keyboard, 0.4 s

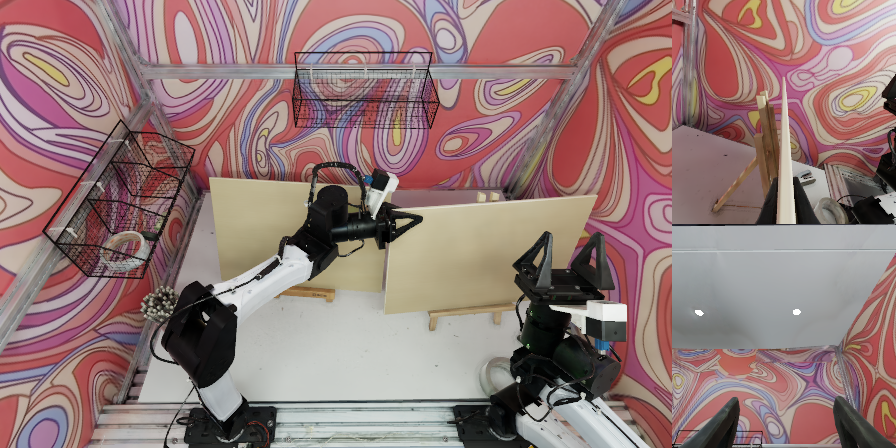R 337 390 286, 1 -89 46, 100 1 0, 69. L 159 526 447, 99 -4 13, 11 -32 -94, 8. Camera 879, -1 77 64, 100 1 0

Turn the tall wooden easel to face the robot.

L> f11 w7 k1 x8
